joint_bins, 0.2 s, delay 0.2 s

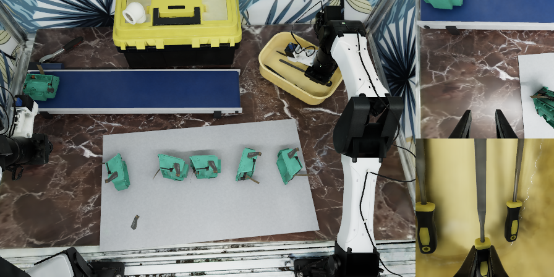R joints -1 150 140 -70 10 -56, 541 -334 42, 15 -16 -98, 80 -56 22, 14. L joints 23 75 56 -48 10 20, 288 393 143, 42 -1 -91, 0 -100 1, 31. Camera -4 6 871, 39 -1 -92, -2 -100 0

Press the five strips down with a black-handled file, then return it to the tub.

128 128 124 132 128 128 0 128 128 128 128 128 128 85
